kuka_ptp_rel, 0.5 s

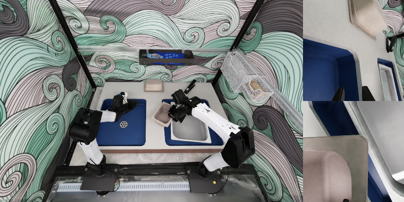R joints 30 87 73 -56 -7 65, 284 -112 176, 25 28 -93, -50 -78 -37, 17. L joints -12 102 46 29 26 -49, 434 130 123, 69 -60 -40, -5 -60 80, 24. Camera -142 21 857, 63 -1 -77, 2 -100 2

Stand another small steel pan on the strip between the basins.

R: PTP_REL {A1 15.01, A2 3.38, A3 0.62, A4 1.13, A5 15.22, A6 26.41}
R: GRIP(0.0)
L: PTP_REL {A1 6.77, A2 -1.87, A3 -11.67, A4 12.27, A5 19.63, A6 -9.85}
L: GRIP(23.0)
